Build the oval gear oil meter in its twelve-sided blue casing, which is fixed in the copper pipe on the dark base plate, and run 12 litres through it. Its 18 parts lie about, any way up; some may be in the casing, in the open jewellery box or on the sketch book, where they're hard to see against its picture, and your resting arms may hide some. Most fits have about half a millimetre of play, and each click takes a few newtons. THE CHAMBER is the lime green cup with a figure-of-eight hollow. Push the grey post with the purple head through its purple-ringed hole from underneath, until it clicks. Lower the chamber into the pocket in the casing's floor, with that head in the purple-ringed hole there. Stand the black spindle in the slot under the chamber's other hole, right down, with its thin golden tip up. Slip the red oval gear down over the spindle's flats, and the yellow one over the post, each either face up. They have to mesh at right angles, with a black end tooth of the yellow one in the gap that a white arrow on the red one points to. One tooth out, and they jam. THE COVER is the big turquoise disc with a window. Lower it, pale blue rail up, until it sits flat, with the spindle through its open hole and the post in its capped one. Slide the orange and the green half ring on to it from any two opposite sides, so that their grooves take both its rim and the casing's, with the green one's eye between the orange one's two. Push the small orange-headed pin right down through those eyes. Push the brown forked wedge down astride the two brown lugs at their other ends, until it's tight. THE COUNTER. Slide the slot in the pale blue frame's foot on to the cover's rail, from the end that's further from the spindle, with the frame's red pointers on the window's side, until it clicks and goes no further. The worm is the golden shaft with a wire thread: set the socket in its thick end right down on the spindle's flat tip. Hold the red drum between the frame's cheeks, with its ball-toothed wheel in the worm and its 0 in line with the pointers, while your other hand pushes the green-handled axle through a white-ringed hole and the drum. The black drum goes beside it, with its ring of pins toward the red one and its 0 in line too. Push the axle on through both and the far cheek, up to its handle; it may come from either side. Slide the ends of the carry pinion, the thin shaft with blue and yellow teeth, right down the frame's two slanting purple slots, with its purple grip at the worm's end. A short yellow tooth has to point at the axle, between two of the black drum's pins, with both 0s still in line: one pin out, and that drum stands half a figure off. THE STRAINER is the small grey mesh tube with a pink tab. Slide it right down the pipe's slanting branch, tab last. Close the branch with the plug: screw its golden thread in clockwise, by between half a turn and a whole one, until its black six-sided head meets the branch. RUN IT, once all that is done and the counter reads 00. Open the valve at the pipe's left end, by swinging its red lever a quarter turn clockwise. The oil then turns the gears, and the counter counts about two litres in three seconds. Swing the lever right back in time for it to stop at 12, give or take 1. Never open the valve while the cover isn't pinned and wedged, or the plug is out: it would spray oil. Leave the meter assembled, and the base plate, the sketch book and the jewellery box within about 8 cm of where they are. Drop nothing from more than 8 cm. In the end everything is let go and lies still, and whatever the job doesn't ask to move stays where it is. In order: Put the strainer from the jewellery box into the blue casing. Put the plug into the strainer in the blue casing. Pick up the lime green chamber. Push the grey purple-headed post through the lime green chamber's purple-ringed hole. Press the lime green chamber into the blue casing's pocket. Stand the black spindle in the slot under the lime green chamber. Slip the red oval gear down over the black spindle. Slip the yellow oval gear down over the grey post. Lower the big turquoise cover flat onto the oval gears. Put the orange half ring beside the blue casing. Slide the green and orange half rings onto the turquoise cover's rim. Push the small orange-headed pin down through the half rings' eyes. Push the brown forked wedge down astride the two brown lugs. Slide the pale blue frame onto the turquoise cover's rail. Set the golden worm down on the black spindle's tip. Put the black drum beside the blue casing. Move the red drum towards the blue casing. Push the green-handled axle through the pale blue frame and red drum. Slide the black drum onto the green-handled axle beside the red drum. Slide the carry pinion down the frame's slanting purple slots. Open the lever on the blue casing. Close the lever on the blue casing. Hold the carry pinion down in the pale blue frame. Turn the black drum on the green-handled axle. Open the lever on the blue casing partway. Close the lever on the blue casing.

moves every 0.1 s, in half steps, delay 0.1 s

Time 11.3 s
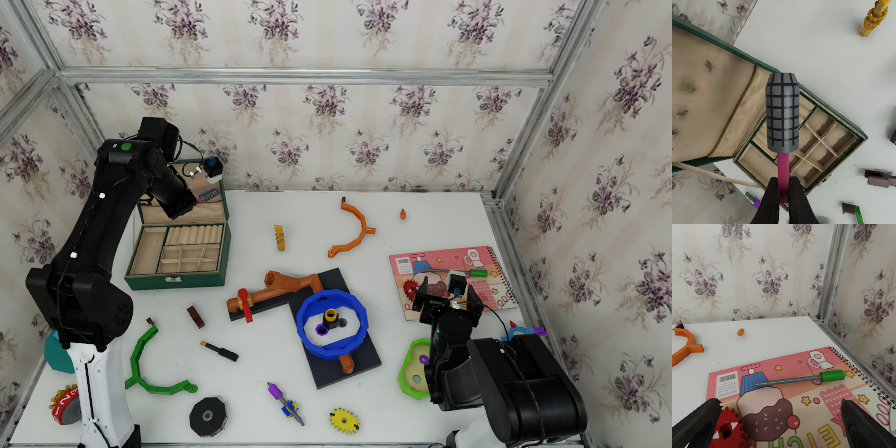C550 R564689366525512596597498475089 L420662401502591542558533426006

L547442443519500521495
L543466448517498522495
L546476451519498524495
L547480450520500522495
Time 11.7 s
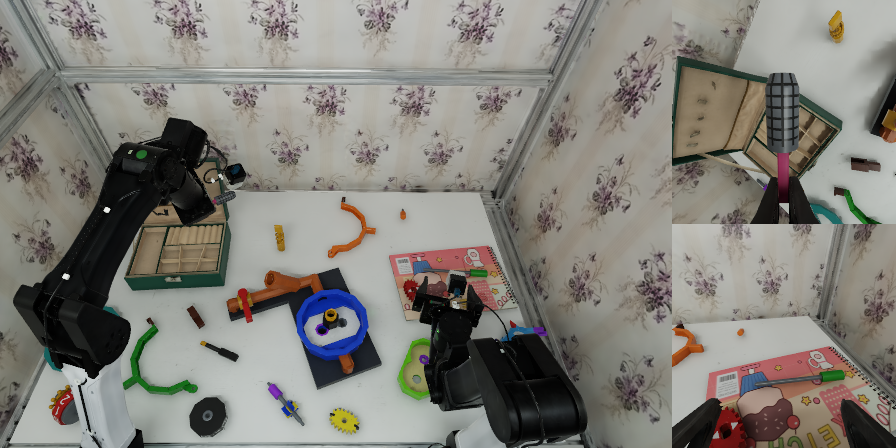C550 R564689366525512596597498475089 L431655390495588547548544424006

L545486450521500524495
L541492452521498524495
L540498454521498524495
L537510456518498526495
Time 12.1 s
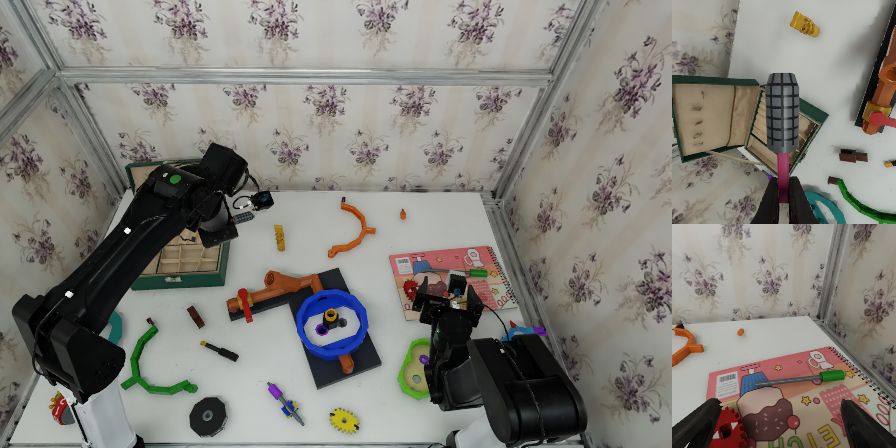C550 R564689366525512596597498475089 L442657380485585551535553423006

L531520455515500529495
L523518461514498527495
L517526464512500529495
L516534465510502533495
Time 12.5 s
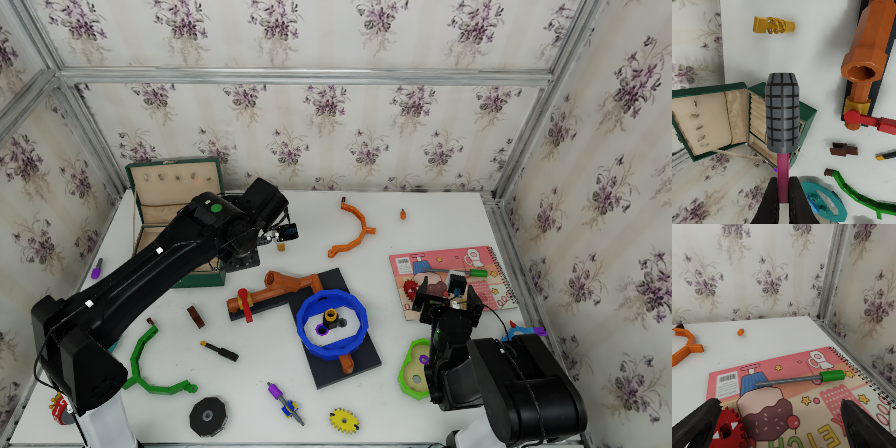C550 R564689366525512596597498475089 L450663372474580554520559422006

L506530475507500525495
L501534482503502530495
L496544488499504534495
L490546490497502532495
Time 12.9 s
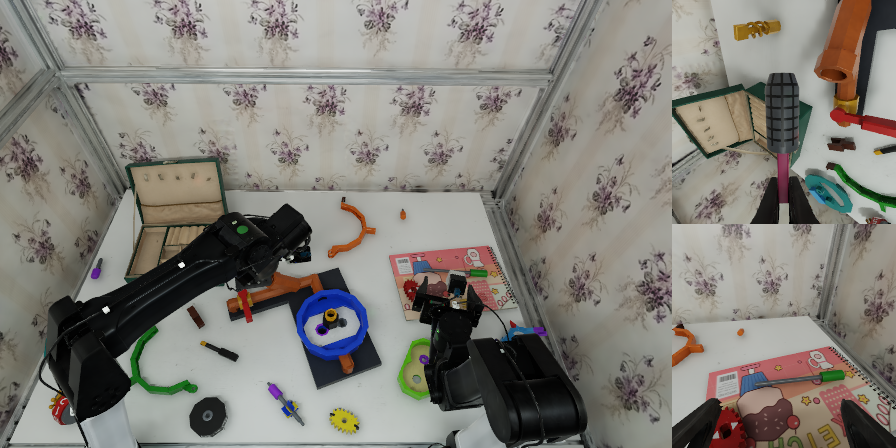C550 R564689366525512596597498475089 L454667367467575557508562422006

L487552493493506533495
L483544495492508535495
L480532498495508529495
L478530502494508528495
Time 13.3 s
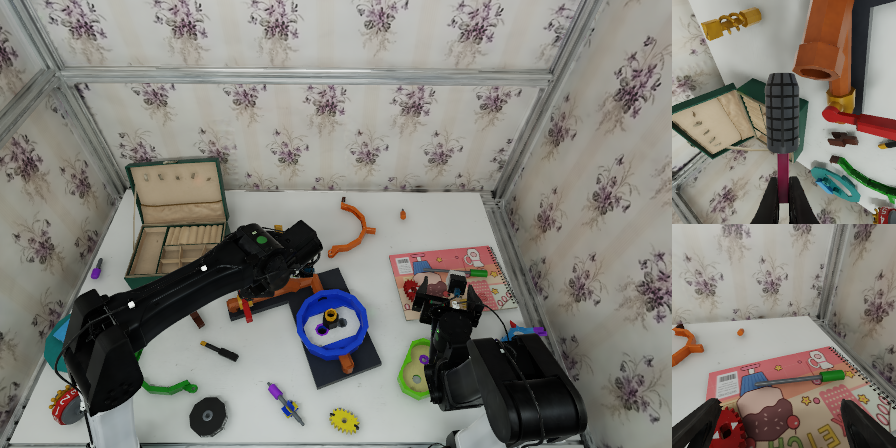C550 R564689366525512596597498475089 L454674366459572555497559420006

L477528503493508526495
L481522508494506522495
L481524508494506522495
L479522506496506521495
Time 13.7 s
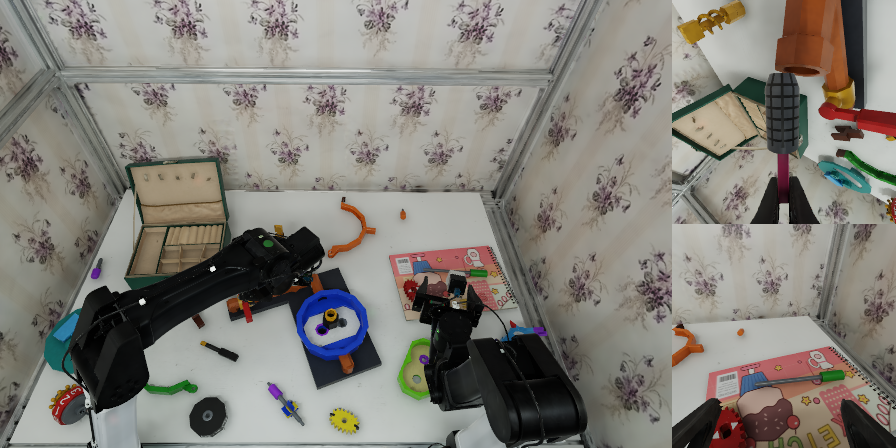C550 R564689366525512596597498475089 L452677366455571555487556418006

L478522507495504519495
L476520511495504519495
L474520513495504519495
L476516511497502515495
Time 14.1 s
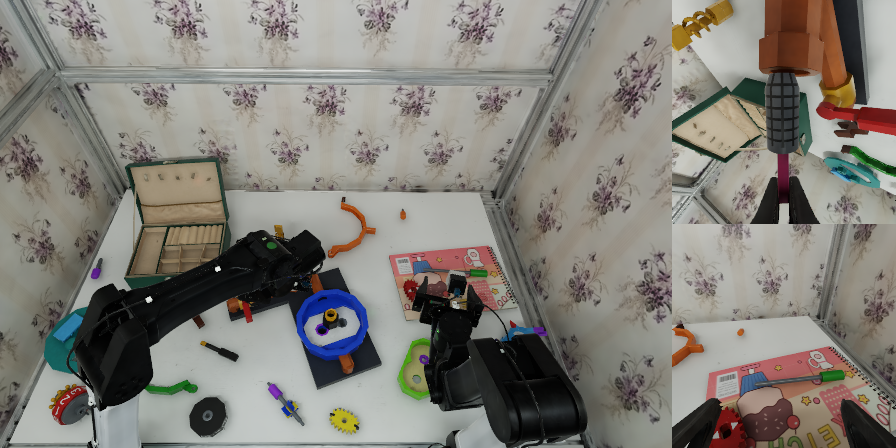C550 R564689366525512596597498475089 L451679367452569554481552417006

L479512506499500511495
L482510504500500510495
L484512502499498508495
L484510502501498507495
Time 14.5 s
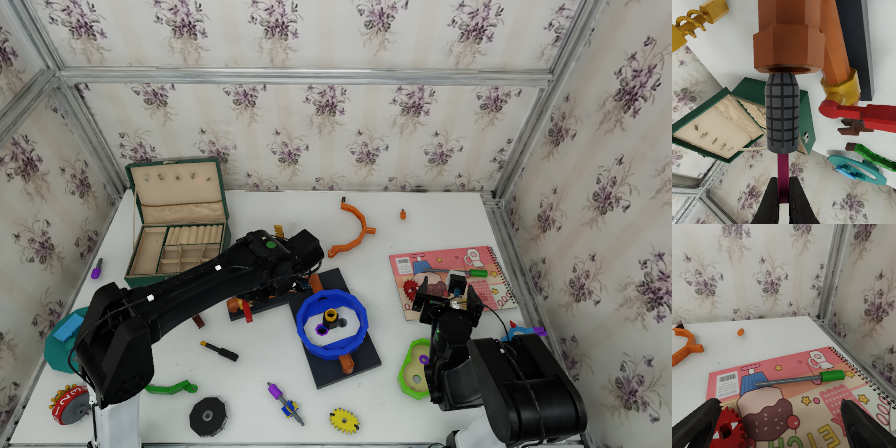C550 R564689366525512596597498475089 L451679368451568554478550416006

L484510502501498507495
L487510503501498507495
L491506502
L497502502
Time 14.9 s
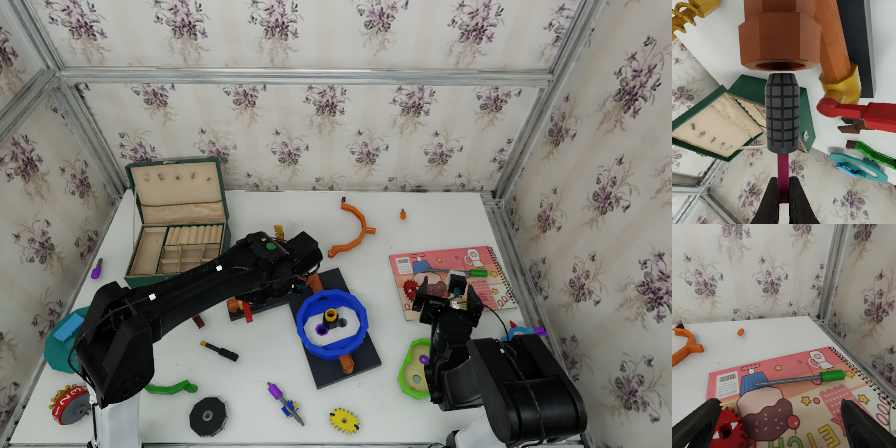C550 R564689366525512596597498475089 L449681368449567554477549416006

hold
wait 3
L504500499
L510502497501498502495
L510502497
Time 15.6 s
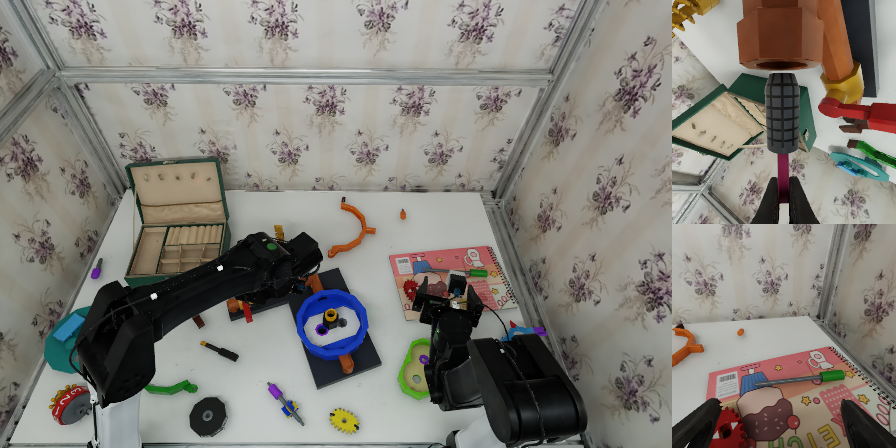C550 R564689366525512596597498475089 L449681368448566554476550416006

L509496498
L506488498
L508488497
L508490497
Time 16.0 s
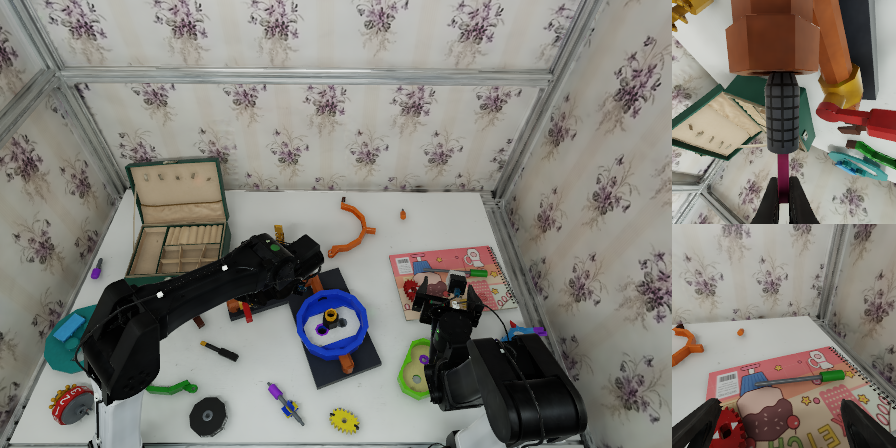C550 R564689366525512596597498475089 L449682368446566553477549416006

L509488498
L507490499
L506494498
L503498498
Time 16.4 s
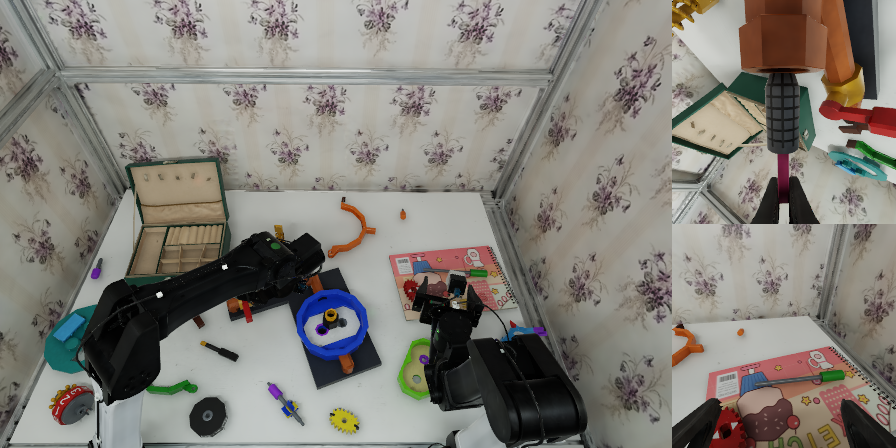C550 R564689366525512596597498475089 L449681368447565554477550416006

hold
hold
hold
hold
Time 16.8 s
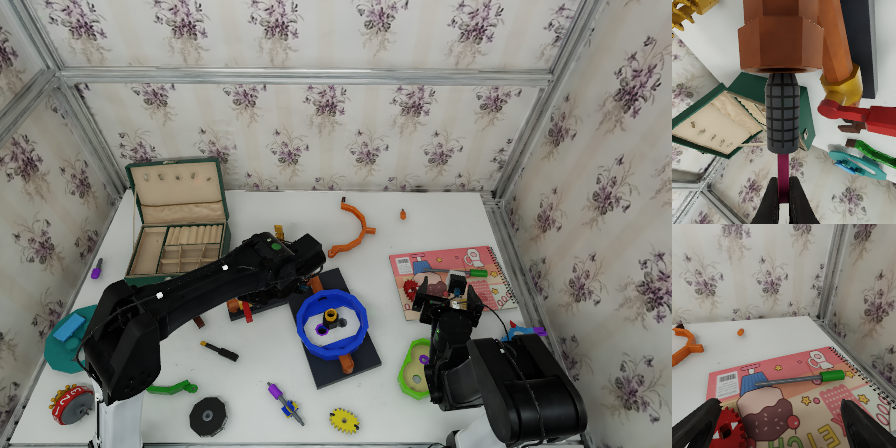C550 R564689366525512596597498475089 L449681368447565554477550416006

hold
L504502502501500502495
L504504502
L504504502
L503504500
L504502502
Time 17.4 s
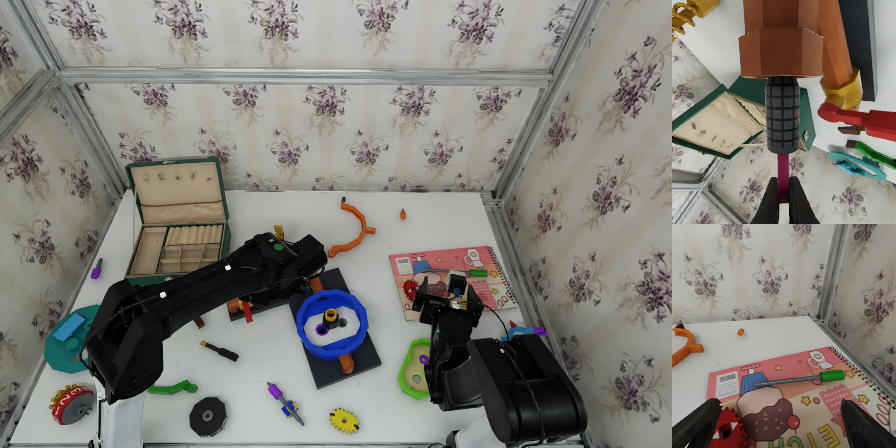C550 R564689366525512596597498475089 L450682368446565554477550416006

L507506502
L511510504
L509510505
L509510505
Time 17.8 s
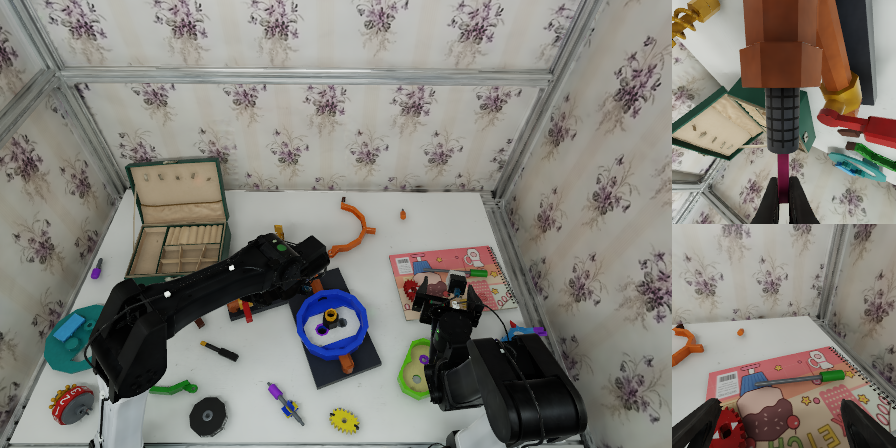C550 R564689366525512596597498475089 L451683369446565554477550416006

L511510504
L511510504
L512510506
L512512506
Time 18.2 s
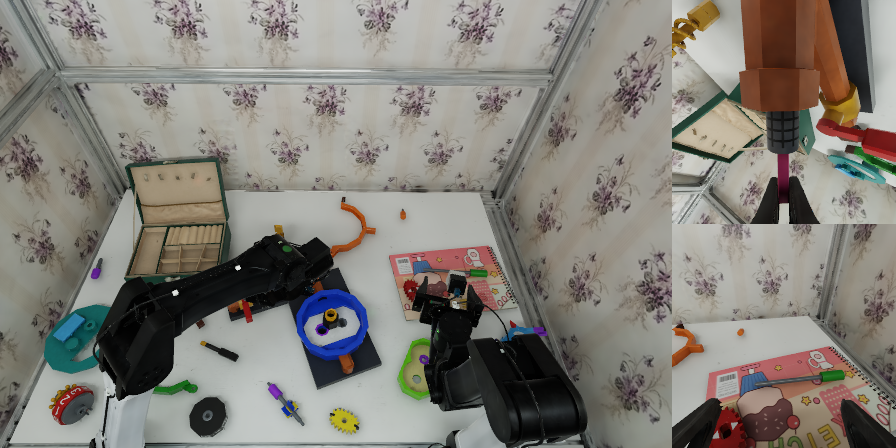C550 R564689366525512596597498475089 L453684369446565553477549416006

L512510506
L512512506
L515512506
L512514506
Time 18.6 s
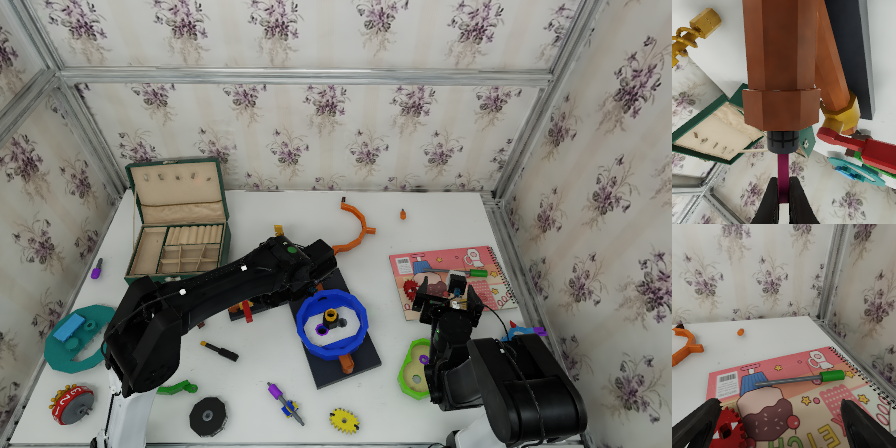C550 R564689366525512596597498475089 L454686370446565554477550416006

L514516505
L514514505
L512514506
L512516506
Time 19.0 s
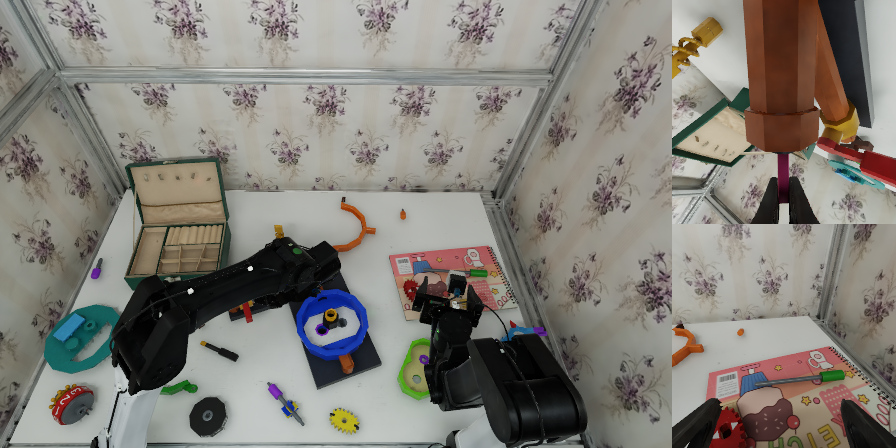C550 R564689366525512596597498475089 L456688370446565554476550417006

L512516506
L512514506
L511512504
L507508502
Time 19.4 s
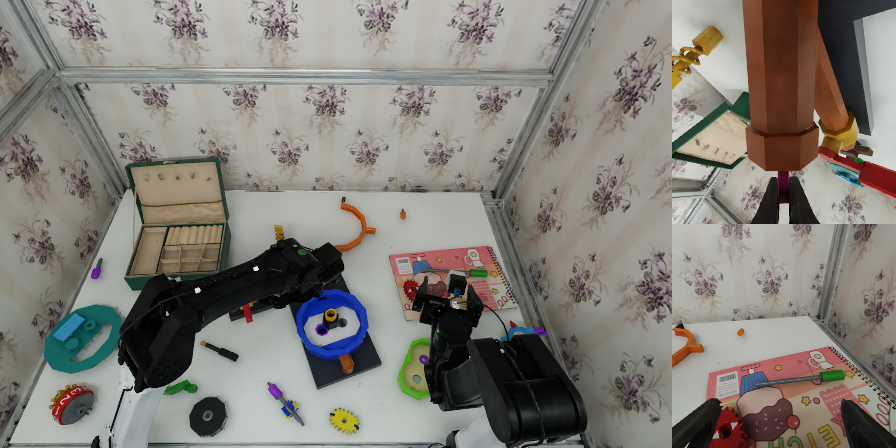C550 R564689366525512596597498475089 L458689371446564554476550417006

L504504502
L504504502
L504504502
L504504502
L503504500
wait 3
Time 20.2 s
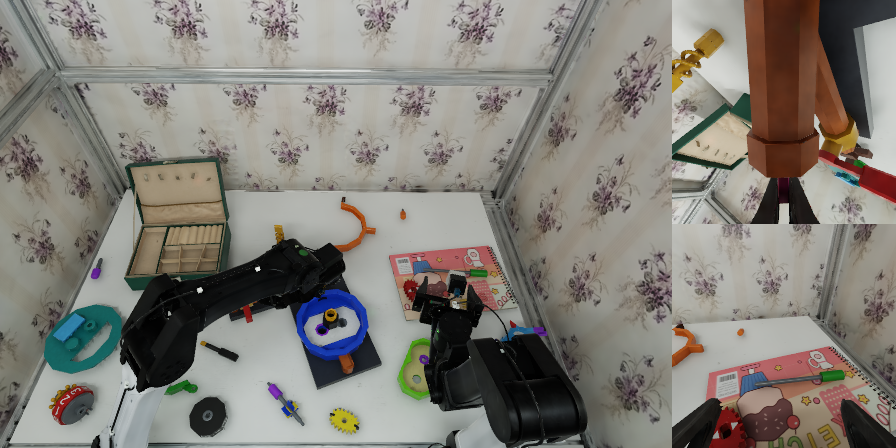C550 R564689366525512596597498475089 L458690371446564554476550417006

hold
L500502500499500498514
L500502500499500498510
L500502500499500498507
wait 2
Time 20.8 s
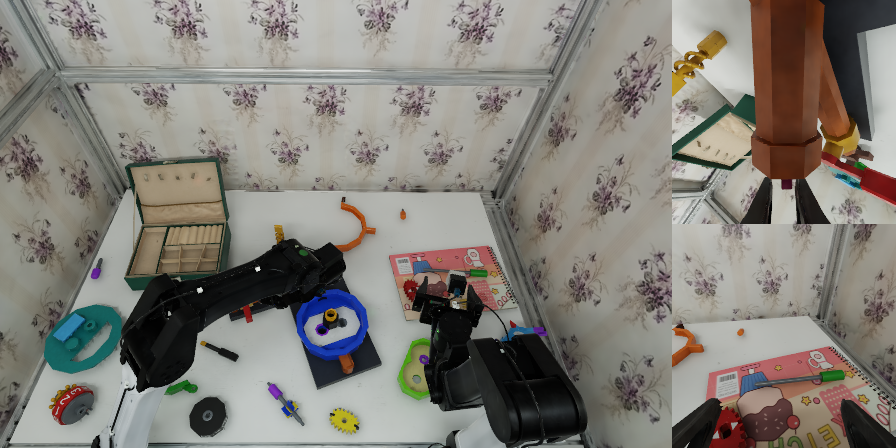C550 R564689366525512596597498475089 L459690372446564555477551417016

hold
hold
L507490487
L516476478500500503500
R481486495495496507500 L524466469
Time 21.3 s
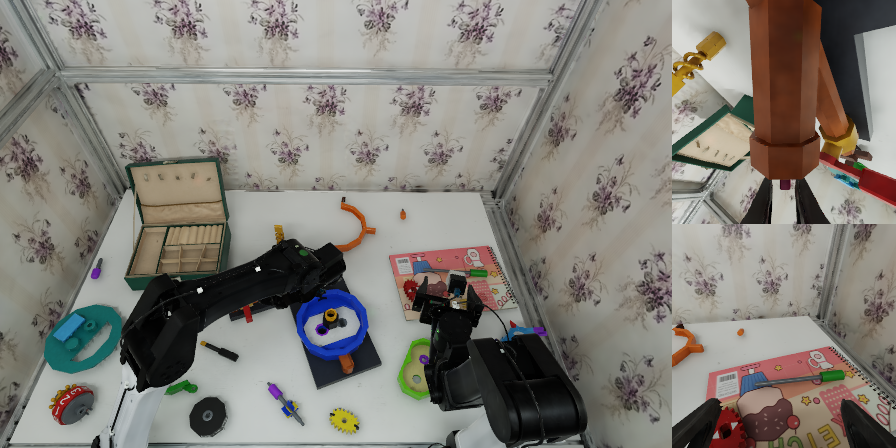C550 R564689366525512596597498475089 L459690371447565554477551417016

R464472490489494511500 L527460466
R441458483484490518500 L506454472500496500500
R432466477475492520500 L484446482502494499500
R431500470459494519500 L472440487503492498500
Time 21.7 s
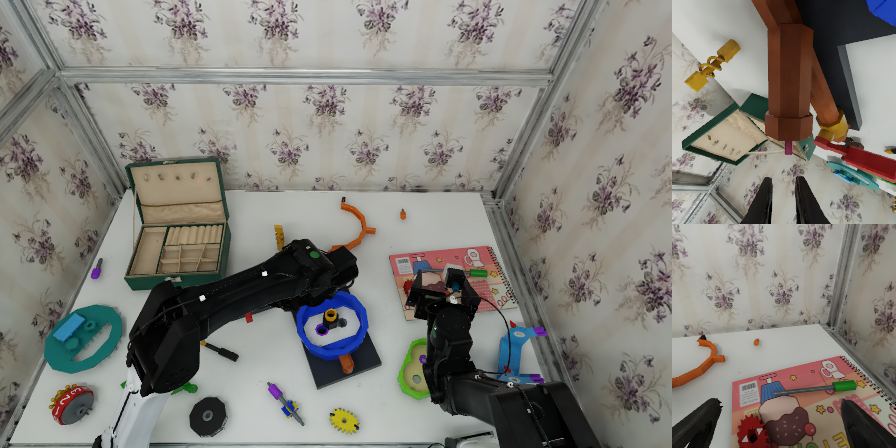C550 R557678365519510598598504481089 L464684367448565556476552418016

R433528463451496515461 L463422488507490489500
R437538458450500514461 L460398488512490483500
R437534455453502511480 L457382488516488478500
R439528454459504509500 L455378482517486474500
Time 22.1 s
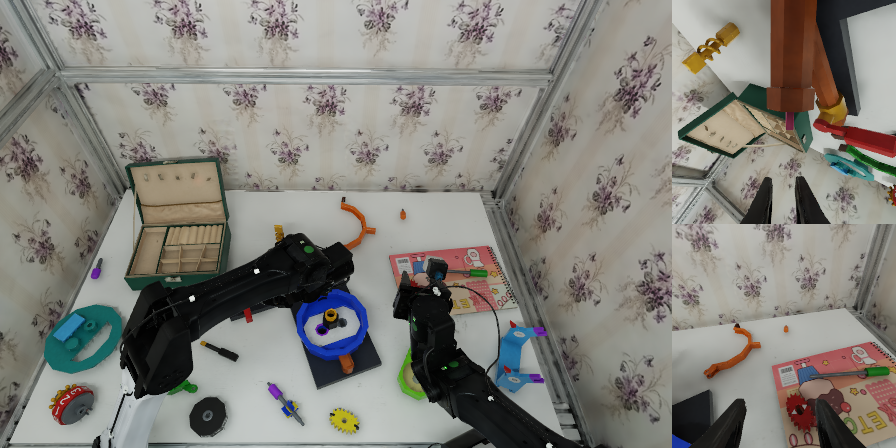C550 R542675361509527596599511488051 L461678366448565555480553418016

R440520453463506508500 L453388479517484474500
R442518452466508509500 L449400474515484473500
R441520454468510505500 L448414470515482473500
R443524456470510503500 L450424468513482472500
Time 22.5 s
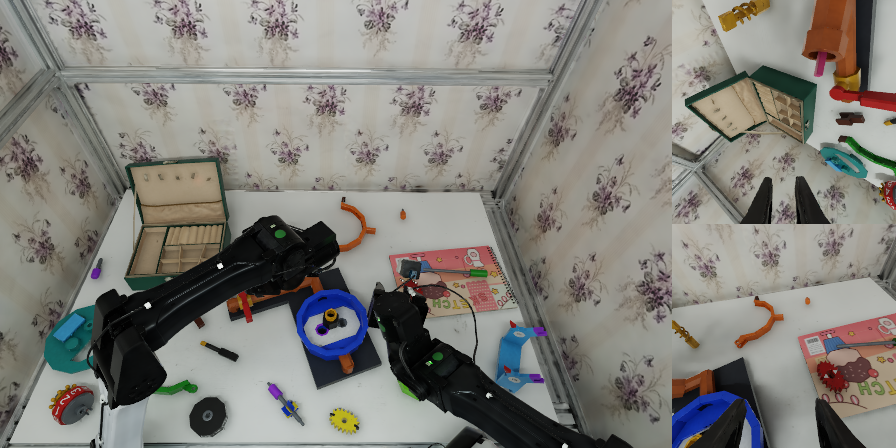C550 R528676355502543590598514490051 L456664363452567557492561421016

R444524458473510501500 L448432467514480469500
R445524459474512500500 L448452467512478470500
R445524462476512499500 L446468466509476473500
R444524465478512497500 L448480467506478472500
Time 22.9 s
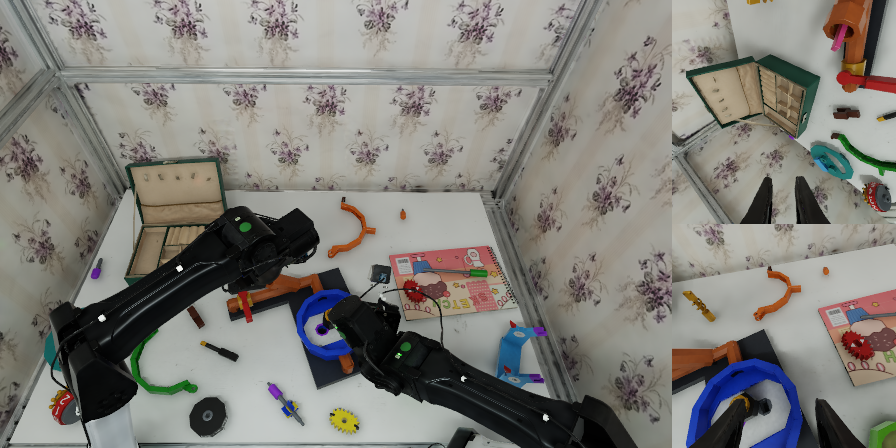C550 R514679349500556583598514490051 L450655359457570557508566425016

R447532468478512494500 L451492470506476472500
R446536474480510490500 L452498471508476471500
R446540476480510488500 L456500476508474468500
R461548495482508484500 L452510481510470464500
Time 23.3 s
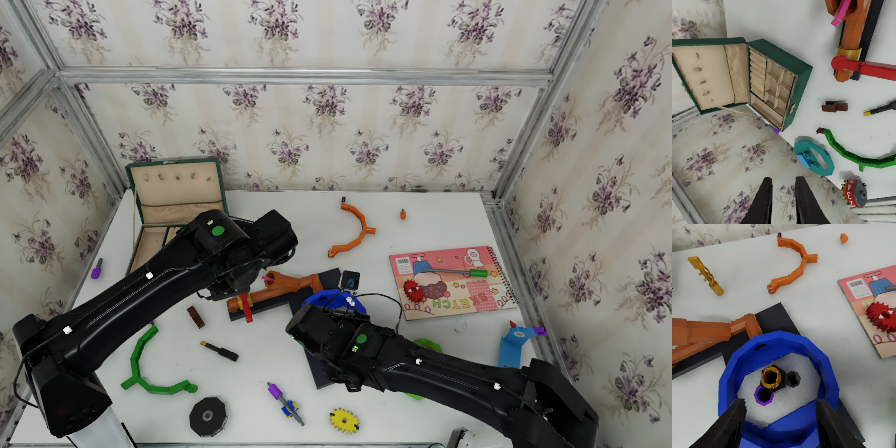C550 R501684344502566575599511487051 L442656355458574553523565427016

R476552511485508481500 L449518487510466461500
R495542514490506485500 L461512490509474470500
R502522506494504489500 L468512497508476471500
R507504502498504494500 L474512503509478473500
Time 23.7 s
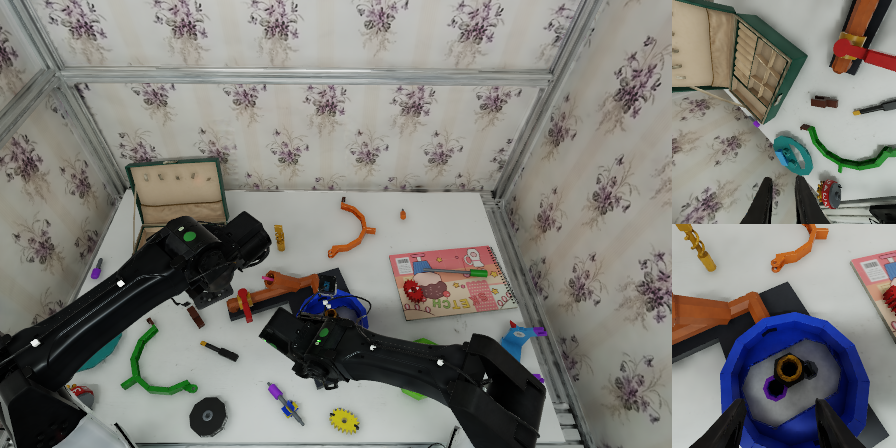C550 R495692345509570571599502486051 L434660352460578547541562433016

R507496502 L470516503506476475500
R508498501 L474510503508480478500
R508500501 L481502505508484481500
R510502500 L482500504508486484500
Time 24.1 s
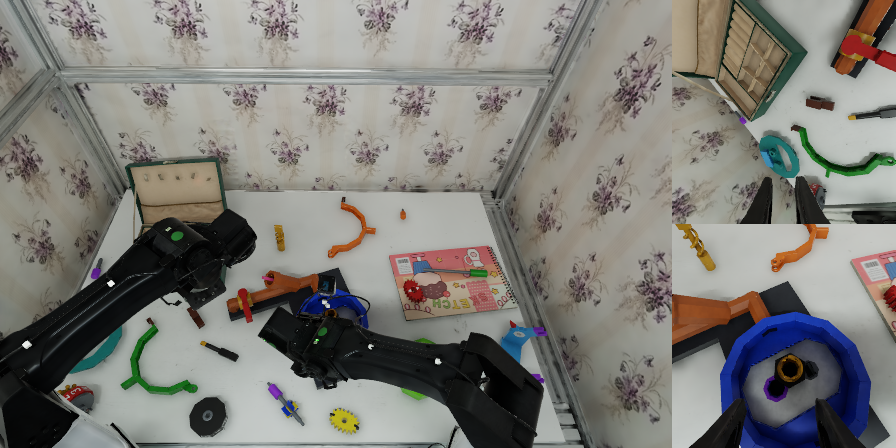C550 R495692345509570570599502485051 L430664352462582543553558438016

R508502501 L484498505508488484500
R507502499 L484498505507488487500
R504500502 L482498504507488487500
L484496505507490487500
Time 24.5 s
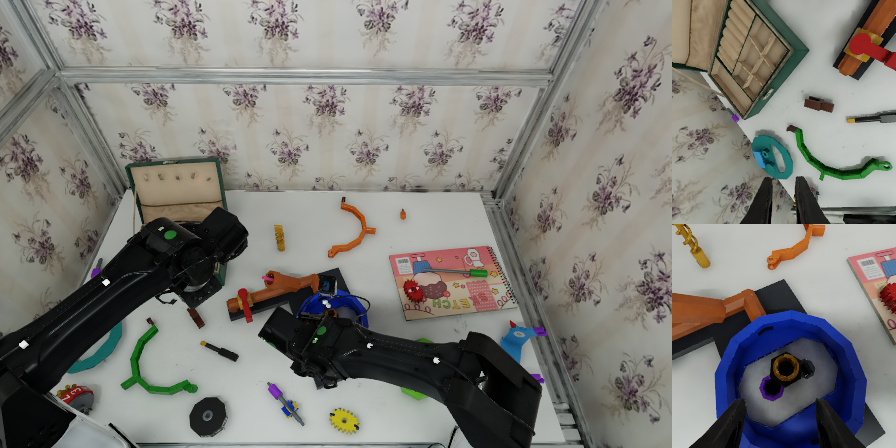C550 R496692345511571569599500484051 L427666353463583541559555441016

R501496502 L487496503507492489500
L493492501507494492500
L497488500508496494500
L496488498508496494500
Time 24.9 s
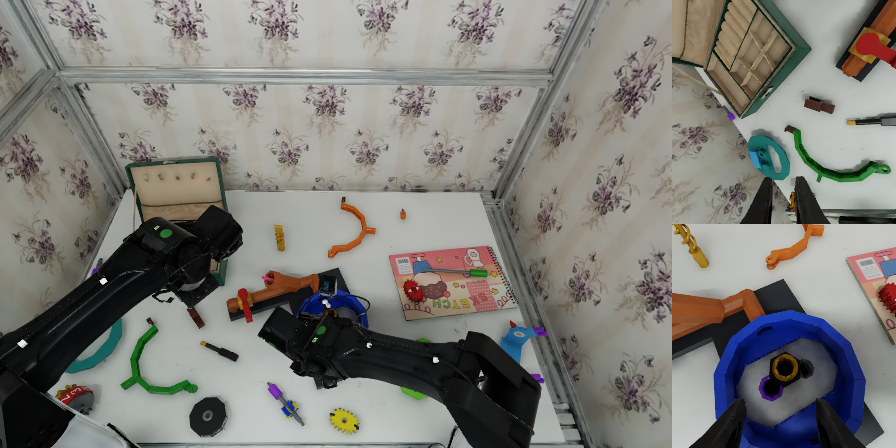C550 R496692345511571569599500484051 L426667354463584539562554443016

L496488498508498494500
L496488498508498494500
L497488500506498495500
L497492502
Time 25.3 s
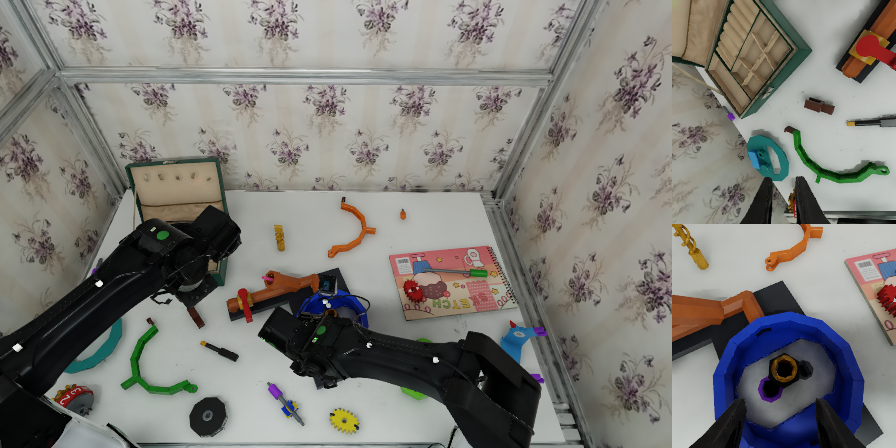C550 R496692345511571570599500484051 L426666353465584541563554444016

hold
hold
hold
hold
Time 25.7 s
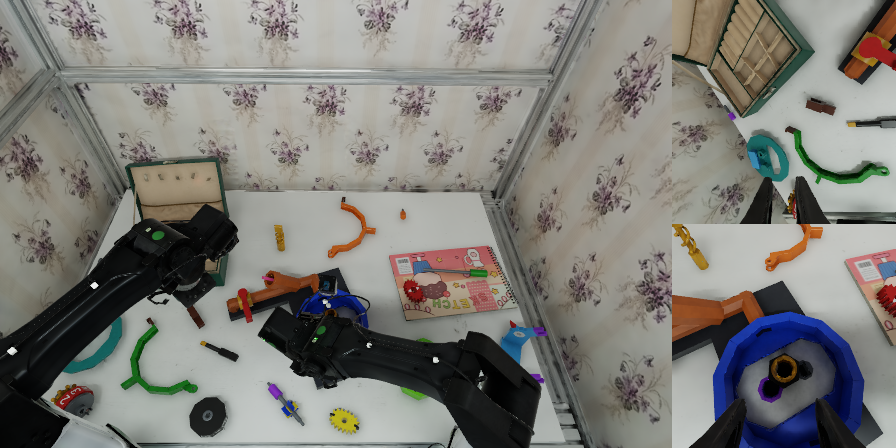C550 R496692345512571570599500484051 L425665353465584541564554445016

hold
R501512514
R504524525
R504526525
R503536523499500498500
R501538517
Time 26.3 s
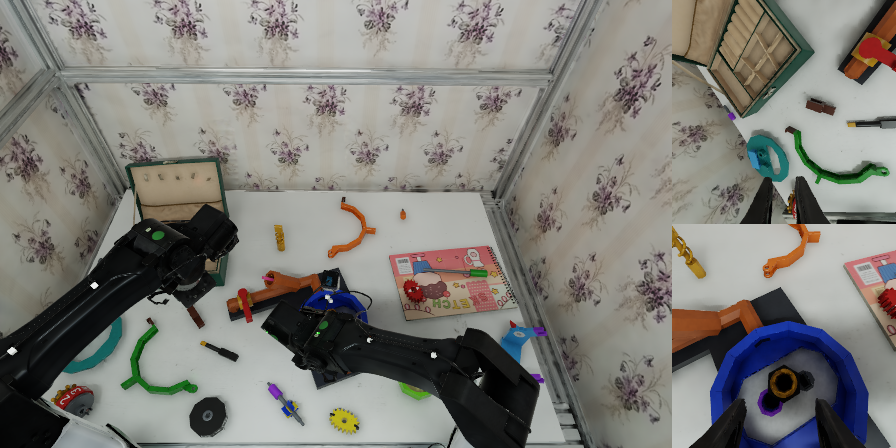C550 R497693349512570571598502482051 L425665354465584541564554445016

R502538516
R504536515
R501534512
R500532510
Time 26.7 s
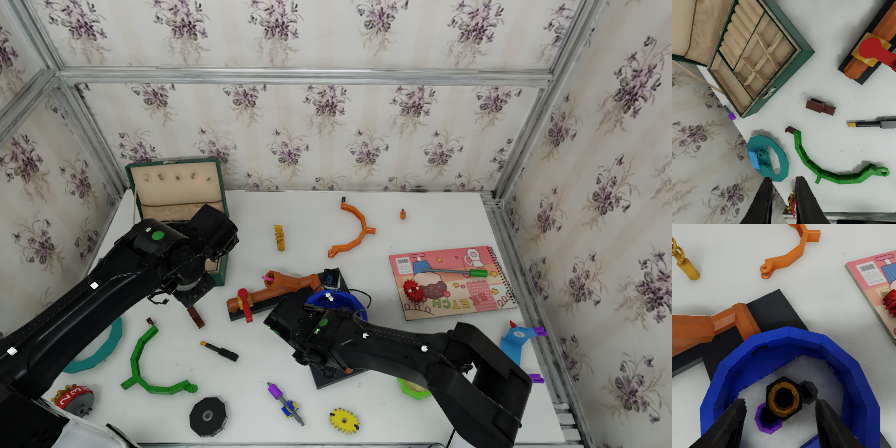C550 R497696352513569571598502480051 L425665354465584541564554445016

R501532507494496499500
R502532506494496499500
R502534506494496499500
R500532500494494499500
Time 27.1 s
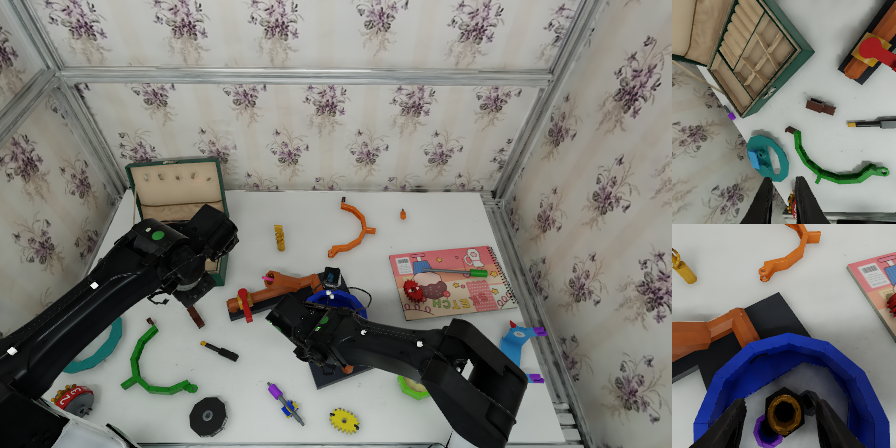C550 R498697354513568572598502480051 L425665354465584541564554445016

R498528497494494499500
R496524495493494501500
R498522494492494499500
R498522494492494499500
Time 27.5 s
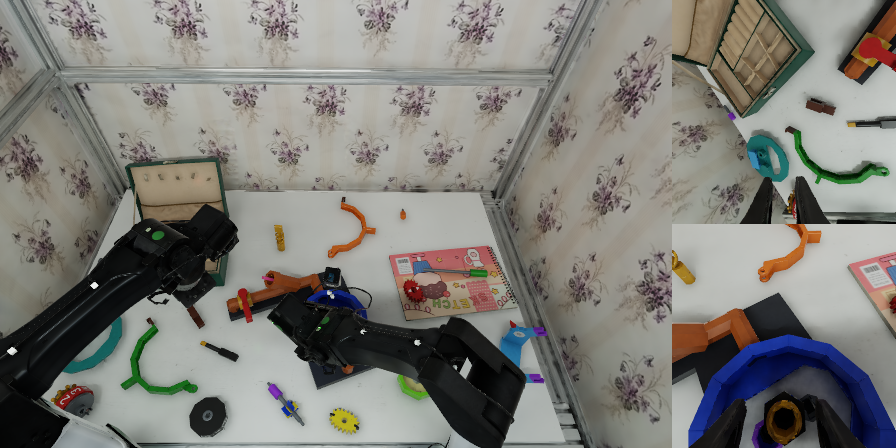C550 R498698355513568572598503480051 L425665354465584541564554445016

R498522494493494498500
R499520493493496498500
R501514494
R499506498
